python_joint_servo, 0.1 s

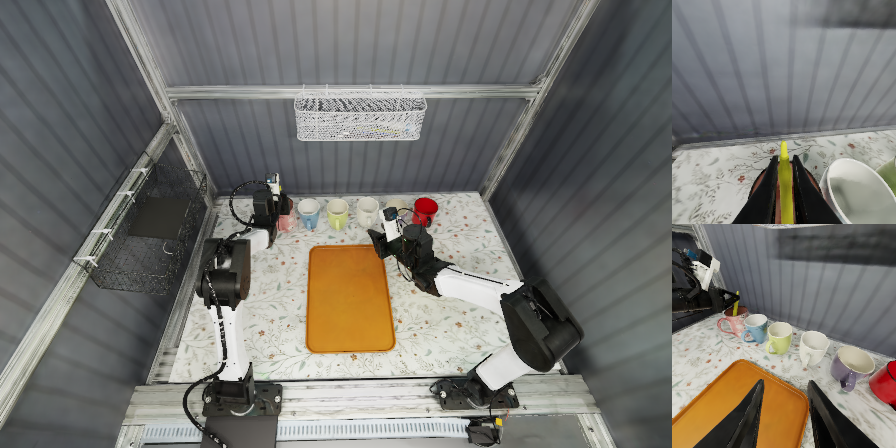R joints 29 91 48 27 2 0, 416 -73 201, 85 45 -29, 47 -89 0, 42. L joints -5 123 79 30 1 0, 618 250 167, 96 -10 -24, -10 -99 1, 13. Camera -124 61 901, 63 -1 -78, -2 -100 -1
right.servo_j([0.514, 1.592, 0.835, 0.471, 0.040, -0.004])
right.gripper.move(0.042)
left.servo_j([-0.081, 2.147, 1.385, 0.527, 0.015, -0.007])
left.gripper.move(0.013)

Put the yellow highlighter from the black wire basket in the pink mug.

left.servo_j([-0.078, 2.150, 1.472, 0.205, 0.009, -0.006])
left.gripper.move(0.010)
